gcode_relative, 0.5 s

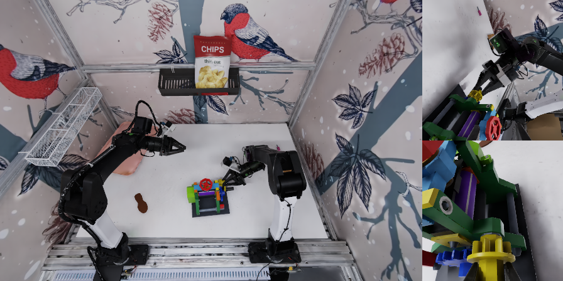R 284 -120 81, -25 83 -49, 94 8 -35, 19. L 363 70 244, 6 -93 -37, -33 -37 87, 31. Camera -127 -58 881, 64 0 -77, -1 -100 -1

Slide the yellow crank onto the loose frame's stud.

T1 G91 G1 X1.0 Y-5.4 Z-0.7 A-1.3 B0.7 C0.3 S32.5
T2 G91 G1 X0.0 Y0.0 Z0.0 A0.0 B0.0 C0.0 S30.4
